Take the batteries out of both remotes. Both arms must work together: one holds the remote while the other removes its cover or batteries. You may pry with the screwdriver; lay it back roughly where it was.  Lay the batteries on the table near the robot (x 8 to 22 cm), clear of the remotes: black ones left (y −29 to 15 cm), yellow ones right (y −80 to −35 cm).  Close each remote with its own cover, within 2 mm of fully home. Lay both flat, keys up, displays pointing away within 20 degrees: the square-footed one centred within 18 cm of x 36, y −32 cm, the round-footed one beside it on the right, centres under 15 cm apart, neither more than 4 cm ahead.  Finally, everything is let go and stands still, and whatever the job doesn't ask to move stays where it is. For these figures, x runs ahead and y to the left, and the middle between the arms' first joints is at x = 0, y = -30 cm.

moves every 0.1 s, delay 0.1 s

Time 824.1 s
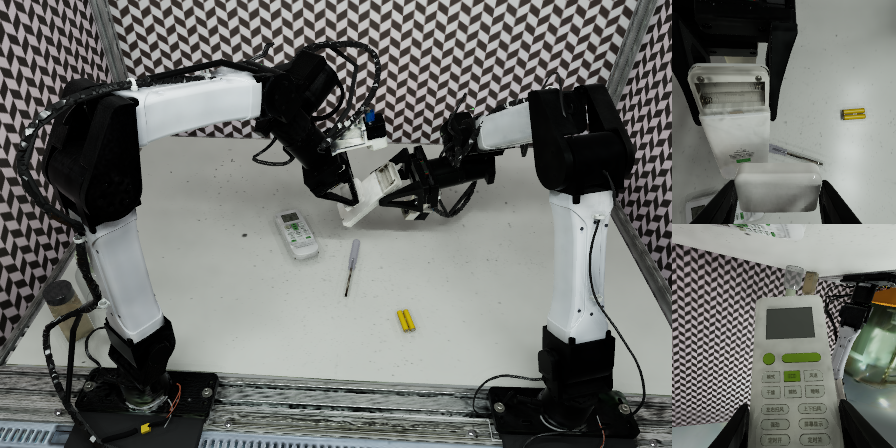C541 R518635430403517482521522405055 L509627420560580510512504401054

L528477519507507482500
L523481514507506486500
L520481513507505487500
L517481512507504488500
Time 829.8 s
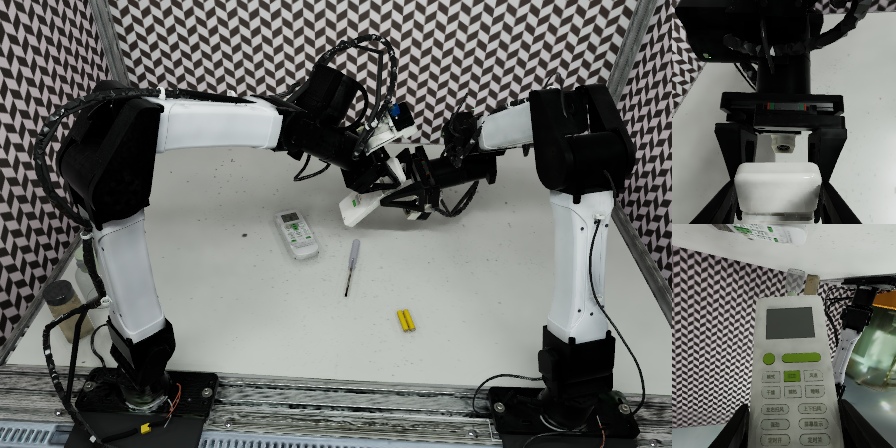C541 R519636431403518483521522405055 L525626430573560533523523406054

L501501498
L501501498
L501501498
L501501498
L501501498
L501501498
L501501498
L501501498
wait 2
L500502499
L499502499
L497504501500501501500
L494505501499501502500
L494506502
L493506502
L493507502
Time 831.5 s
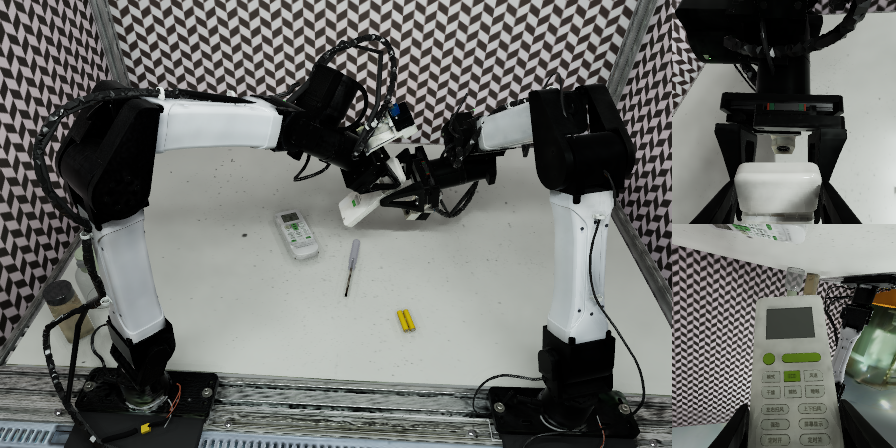C541 R519635430403517483521522405055 L525626430573560533523523406054

L493507502
L494506502
L494506502
L494507502
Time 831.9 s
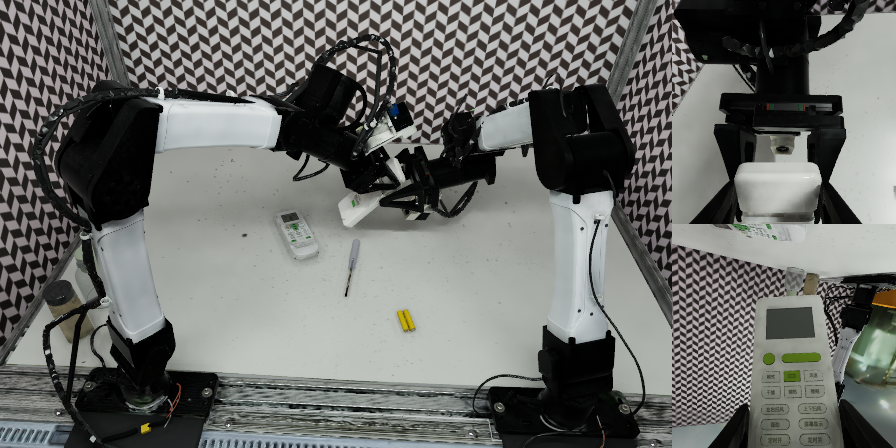C541 R518635430403517483521522405055 L525626430573560532523523405054

L494506502
L494506502
L495506502500498503500
L496506502500498503500
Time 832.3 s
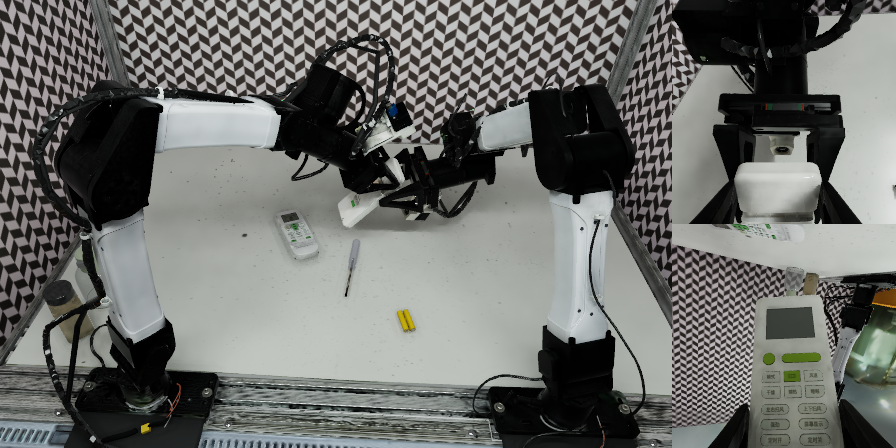C541 R518635430403517483521522405055 L525626429574560531521523405054

L496506502500498502500
L495506502499498502500
L496505502
L497505501
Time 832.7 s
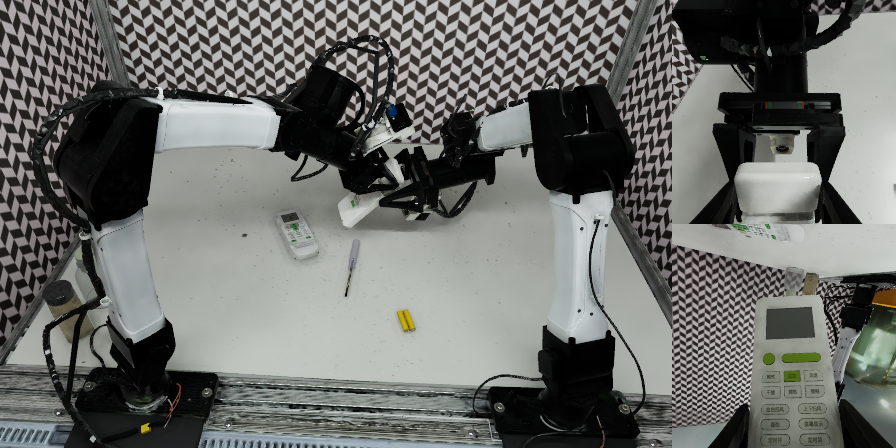C541 R518635430403517483521522405055 L525626429574560531521523405054

L498504500
L498504500
L499503500
L499503501
L499502500
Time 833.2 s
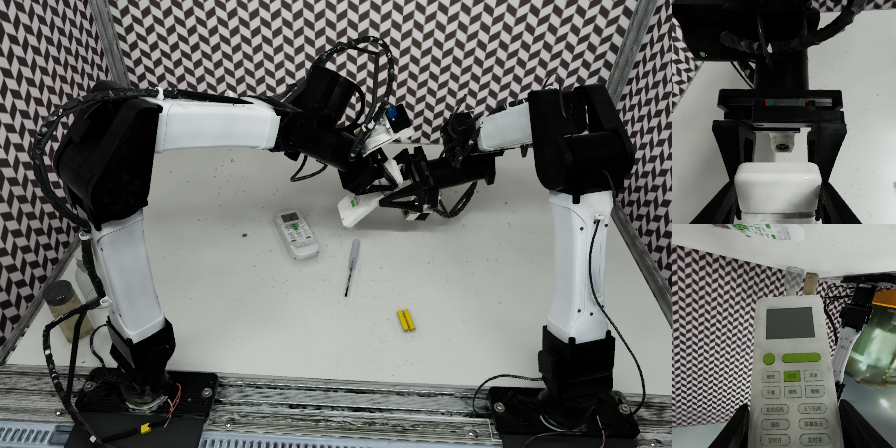C541 R518635430403517482521522405055 L524626430573561531522523405054

L500502500
hold
hold
L500501501500500500514
L500501501500500500514
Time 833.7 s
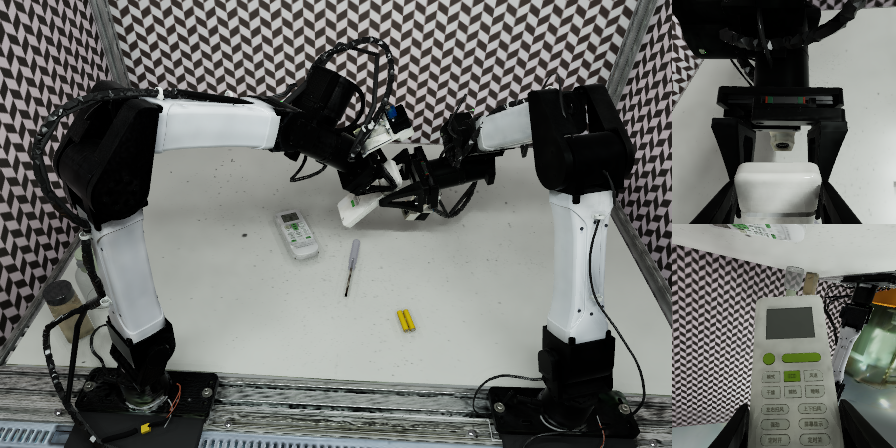C541 R518635430403517482521522405055 L524627430572561532522523405055

L501500500500500500510
R502504502501501497490 L504492503502500498500
R501504502502501497490 L504492503502500498500
R501503501502501497490 L503492504502500498500
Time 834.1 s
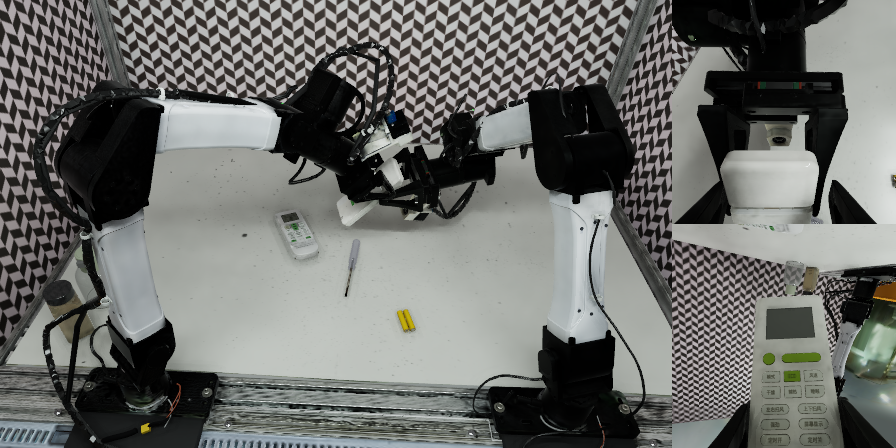C541 R518634430403515482521521404055 L523629429571564530522521405066

R501503502502501497490 L505490503502500497500
R501503502502501497490 L506488503502500497500
R501503501502501497490 L510482503503500497500
R501502501 L513475503503500496500
L516469503503500496500
L518464501503501495500
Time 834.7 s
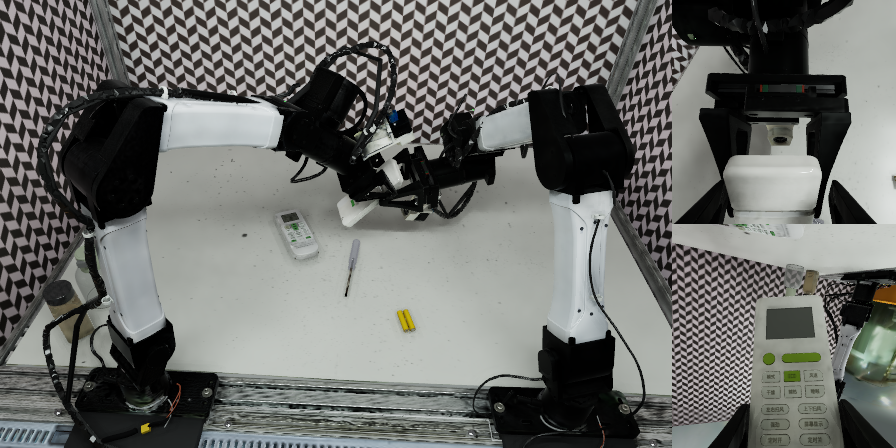C541 R518635430403516482521521404055 L524629429570565530522521405066

L516467501503501495500
L513473500503500495500
L508480500502500496500
L507483500502500497500
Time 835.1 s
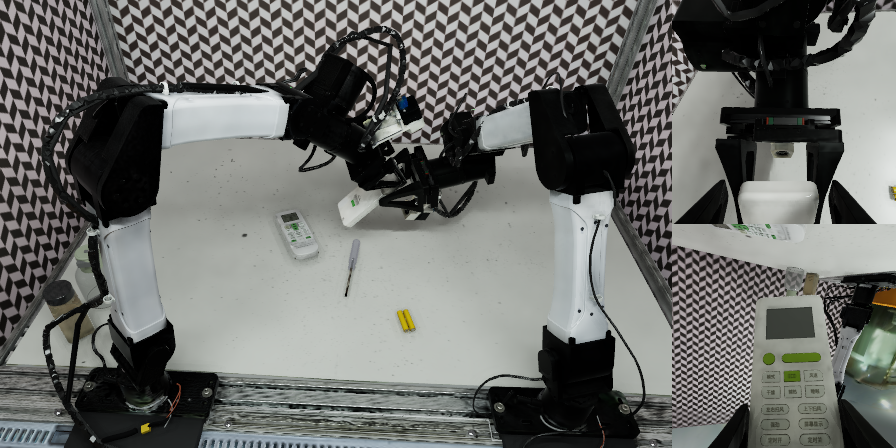C541 R518635430403518483521522405055 L527623430571563531522522405066

L507483501502500496500
L507481502503500495500
L507481502503500495500
L507481502503500495500
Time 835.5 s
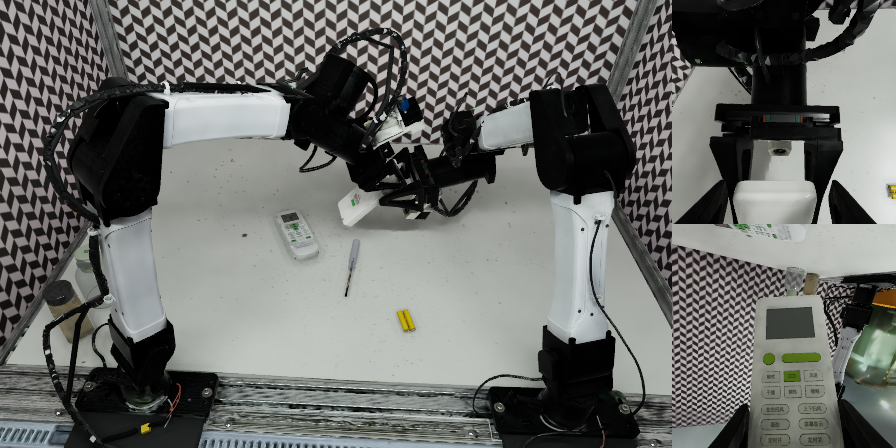C541 R518635430403518483521522405055 L527624429570564530522521405066

L506482502503501496500
L505486501503501496500
L503491501502500498500
L502495500
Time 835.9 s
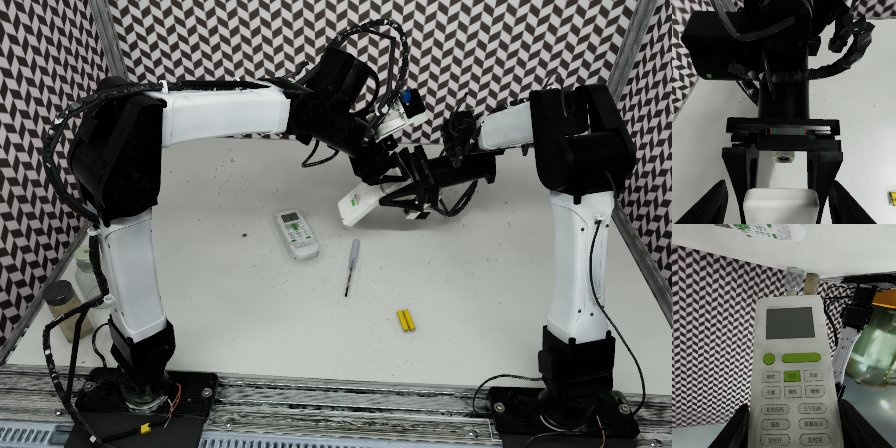C541 R518635430403518483521522405055 L529621430572562531522522405066

L501495500
L500495501
L500496501
L500496501
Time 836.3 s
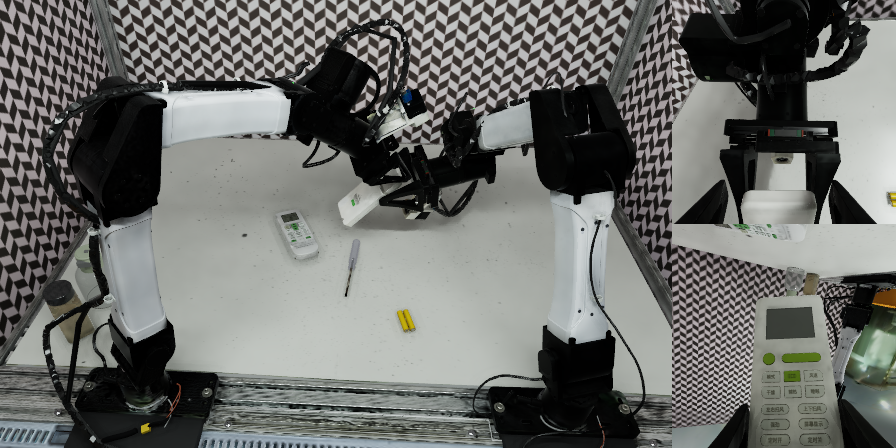C541 R518635430403518483521522405055 L529620430572562531522522405066

L500497501
L499497501
L499498500
L499498500
L499498500
L499498500
L499498500
L499498500
L499498500
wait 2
L500498500500500499494
L500498500500500499494
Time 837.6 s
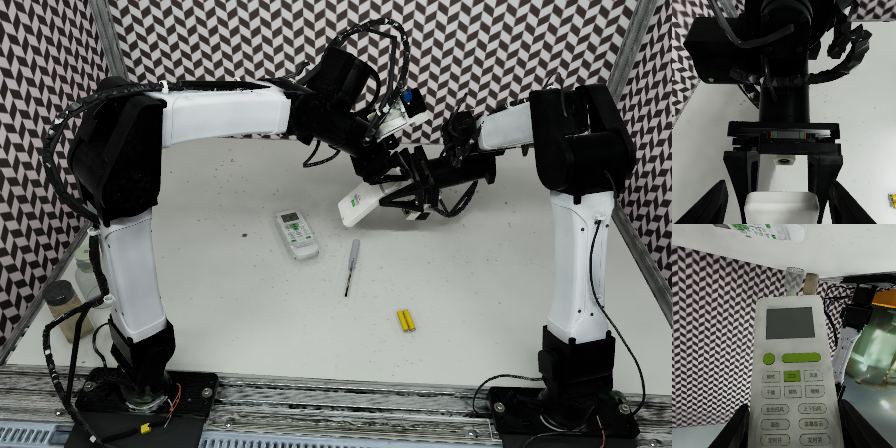C541 R518635430403518483521522405055 L529620430572561532522523405065

L500498500500500499488
L500499500500500500488
L500500499500501500488
L500501499500501500488
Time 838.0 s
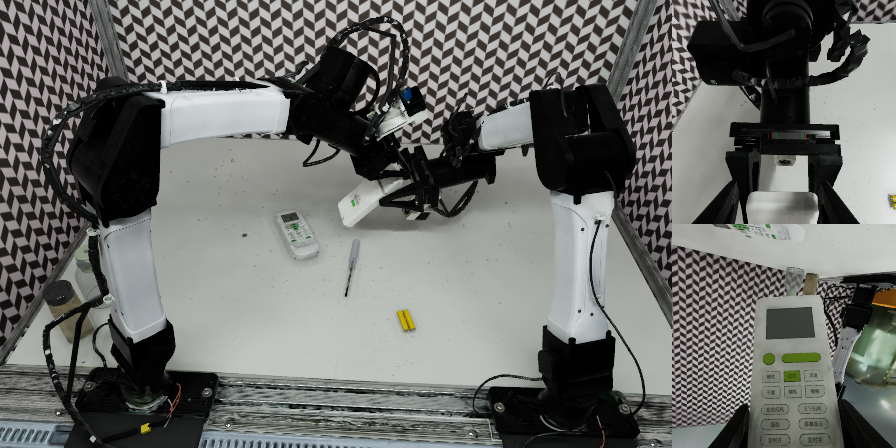C541 R518635430403518483521522405055 L529619430573561532523523405050

L500501500500501500488
L500501499500501500489
L500501499500501500494
hold
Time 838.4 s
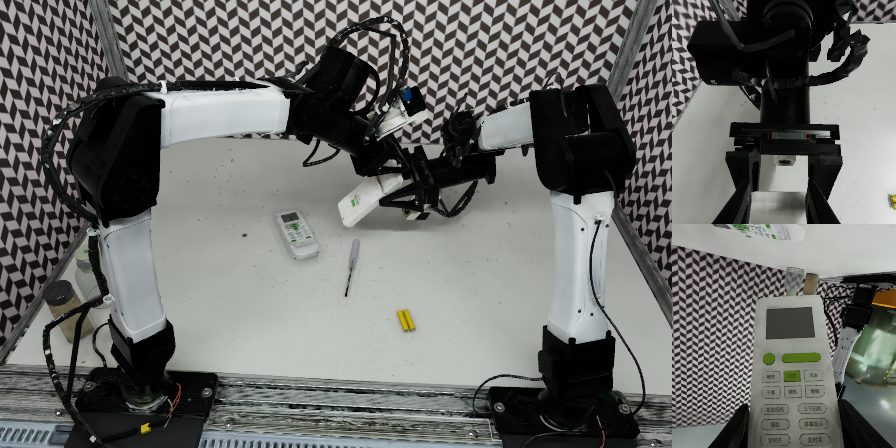C541 R518635430403518483521522405055 L529619430573561532523523405034

hold
hold
hold
L500503499
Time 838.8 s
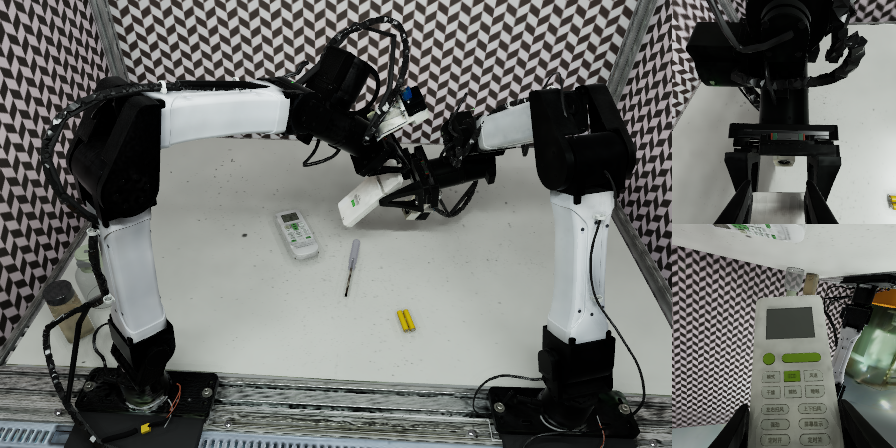C541 R518635430403518483521522405055 L529619430573561532522523405033

L500505500
L499510500
L497514500
L494519499
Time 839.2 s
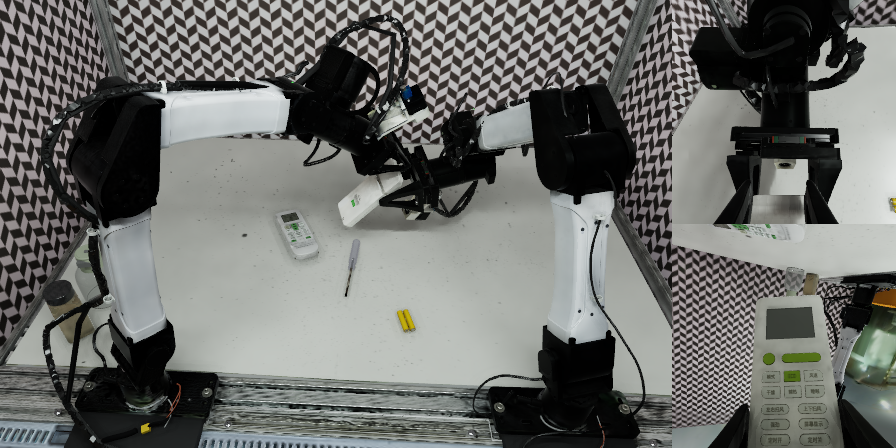C541 R518635430403518483521522405055 L530619430574559532522523405033

L491521498
L490519500
L489517502
L489515502
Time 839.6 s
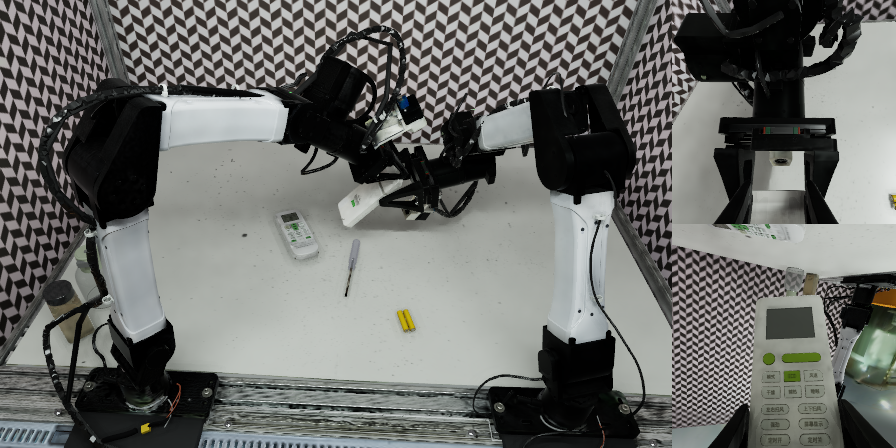C541 R518635430403518483521522405055 L529622429574559531521523405033

L490517502
L491517501498498503500
L492517501498498504500
L492517501497498504500
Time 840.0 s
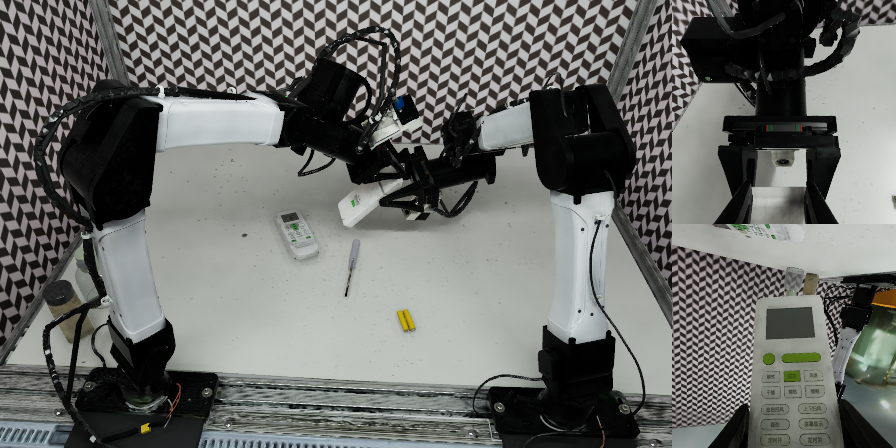C541 R518635430403518483521522405055 L528622429576557531521524405033

L492517502497498504500
L492517502497498504500
L492517501497498504500
L494513501497498504500
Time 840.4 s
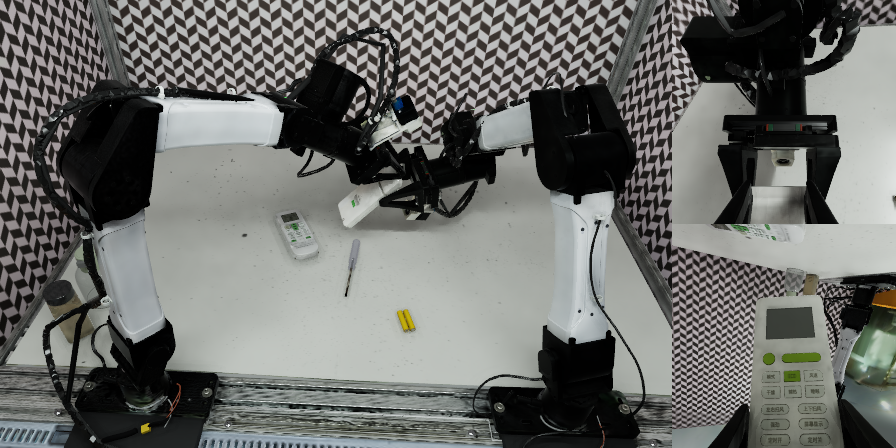C541 R518635430403518483521522405055 L528622429576557531521524405033

L496510500497498504500
L498504499497499504500
L500498498497499504500
L495494496497499504500
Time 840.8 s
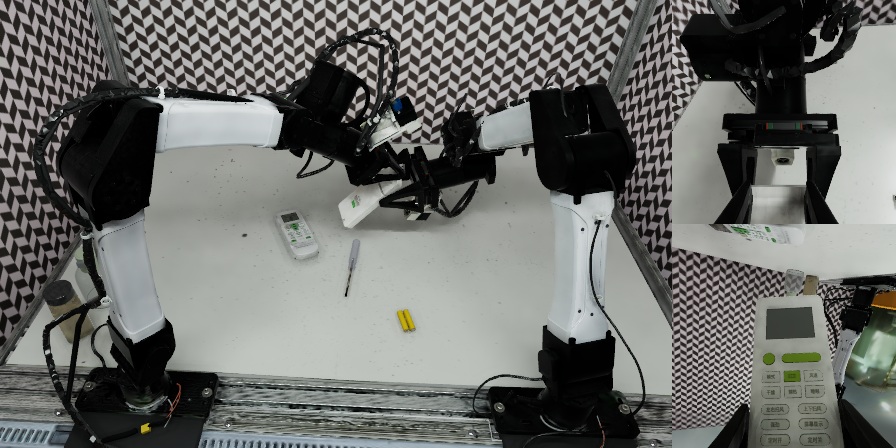C541 R518636430403519483521522405055 L528623429576557531521524405033

L491490495498499504500
L488490495499499503523
L487489496499499501523
L489488497501500500513
